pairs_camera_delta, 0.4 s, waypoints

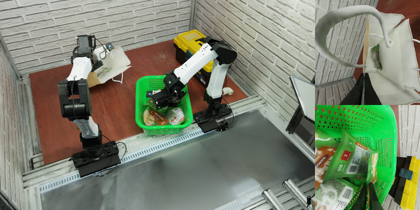R 50 -42 1336, -15 -2 99, 9 -100 0, 4. L -306 -223 1298, -5 -17 98, 54 82 17, 2. Camera 1025, 0 -70 -71

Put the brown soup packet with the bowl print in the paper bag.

R: position x=+4 y=-39 z=-28 rotation rx=-1.3 ry=+0.6 rz=-1.4 grip=-4 | L: position x=+0 y=+0 z=+0 grip=-2
